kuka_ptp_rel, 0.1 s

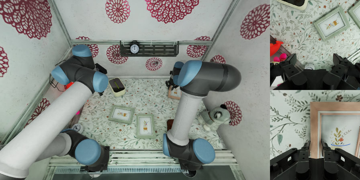R joints -193 -63 107 -135 -90 4, 589 -301 31, 0 0 -100, -29 -96 0, 24. L joints -205 -116 116 -89 -89 18, 331 303 313, 0 2 -100, -68 -73 -2, 85. Camera -129 59 876, 64 -1 -77, -1 -100 0

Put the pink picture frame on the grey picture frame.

R: PTP_REL {A1 -0.04, A2 -0.46, A3 -0.23, A4 0.72, A5 0.00, A6 -0.04}
R: GRIP(0.0)
